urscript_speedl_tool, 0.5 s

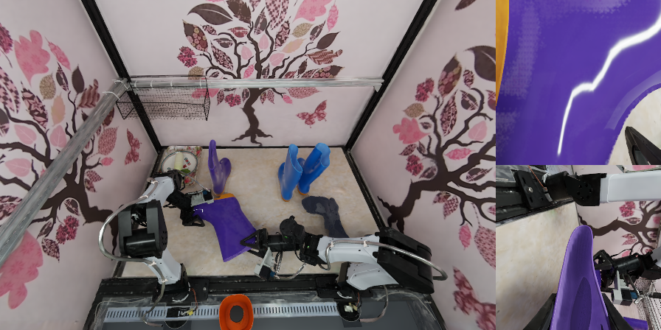R -5 738 240, -96 28 2, -27 -95 17, 41. L -194 792 383, 55 83 -9, 15 -21 -97, 95. Camera 882, 0 77 64, 100 0 0

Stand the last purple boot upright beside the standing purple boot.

speedl(in_tool([0.000, 0.001, 0.000, 0.01, 0.00, 0.01]), a=5) # right
rq_move(255) # right
speedl(in_tool([0.004, 0.001, -0.111, 0.00, 0.00, 0.01]), a=5) # left
rq_move(0) # left
